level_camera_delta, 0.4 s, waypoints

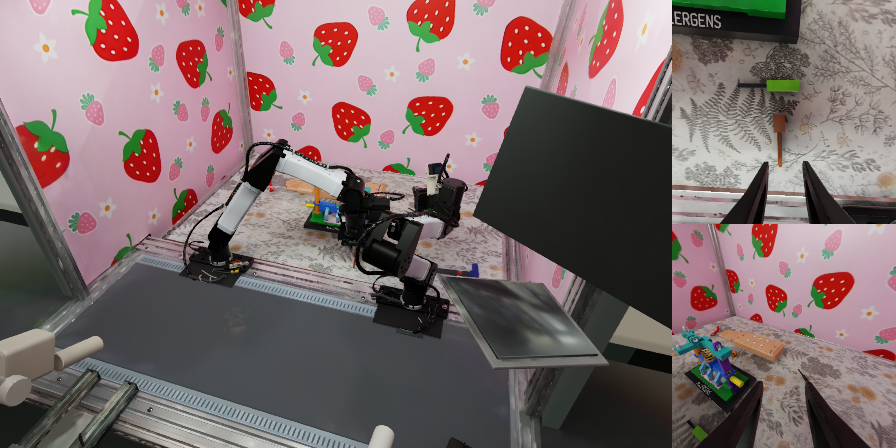R 267 655 1117, -22 9 97, 97 -1 23, 45. L 68 813 1022, 9 96 27, 98 -3 -20, 35. Camera 872, 0 58 82, 100 0 0

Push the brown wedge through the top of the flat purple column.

R500500500500500500501 L493507494497500504500
